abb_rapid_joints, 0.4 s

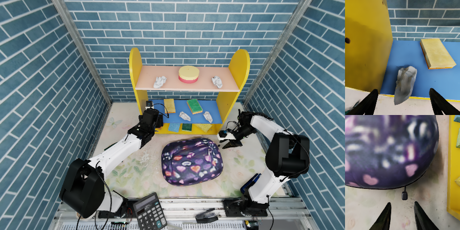R joints -7 107 78 -74 -32 -108, 300 -248 94, -12 56 -82, 99 14 -5, 37. L joints -27 87 61 -6 -26 -16, 426 169 205, 87 4 -48, 5 -100 0, 83. Camera -57 61 798, 64 -1 -77, -1 -100 1
T_ROB_R: MoveAbsJ [-7.1,106.9,78.0,-74.0,-32.5,-108.1], vmax, fine, tool0;
T_ROB_R: g_MoveTo 36.6;
T_ROB_L: MoveAbsJ [-26.6,86.8,60.5,-6.0,-25.6,-15.6], vmax, fine, tool0;
T_ROB_L: g_MoveTo 83.3;

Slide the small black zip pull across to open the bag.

T_ROB_R: MoveAbsJ [-7.0,105.0,70.5,-64.5,-36.5,-103.8], vmax, fine, tool0;
T_ROB_L: MoveAbsJ [-22.2,96.4,65.2,-5.7,-15.7,-11.5], vmax, fine, tool0;
T_ROB_L: g_MoveTo 82.7;
